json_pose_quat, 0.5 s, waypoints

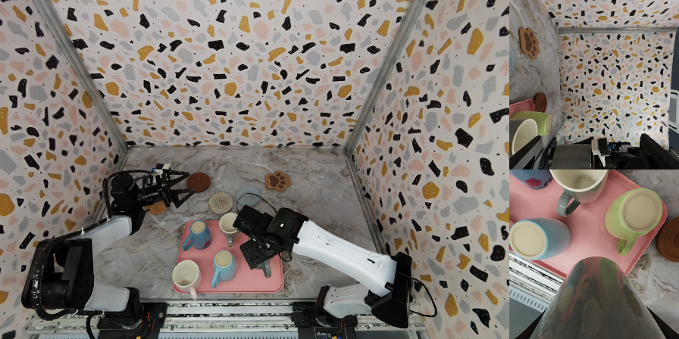R 136 -95 187, 20 13 -97, 50 -87 -2, 79. L 337 146 252, 38 -93 1, -1 0 100, 91. Camera -137 -56 886, 65 -2 -76, -1 -100 2
{"right": {"position": [0.136, -0.095, 0.187], "rotation": [0.038, -0.960, -0.254, -0.112], "gripper": 0.079}, "left": {"position": [0.337, 0.146, 0.252], "rotation": [0.696, 0.692, 0.133, 0.137], "gripper": 0.091}}

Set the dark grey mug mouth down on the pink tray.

{"right": {"position": [0.134, -0.100, 0.185], "rotation": [0.027, -0.962, -0.251, -0.101], "gripper": 0.039}, "left": {"gripper": 0.092}}
